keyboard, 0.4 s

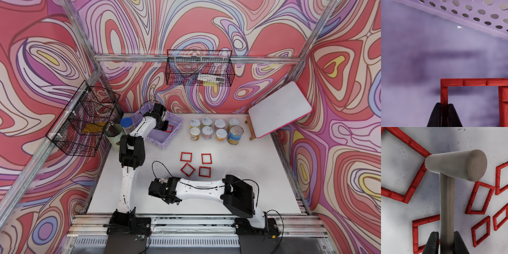R -56 828 276, 7 86 50, 30 -50 81, 12. L -185 842 678, 7 89 45, 98 3 -20, 7. Camera 896, 0 78 63, 100 -1 0

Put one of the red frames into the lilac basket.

R> f5 s1 x12 L> f13 x7
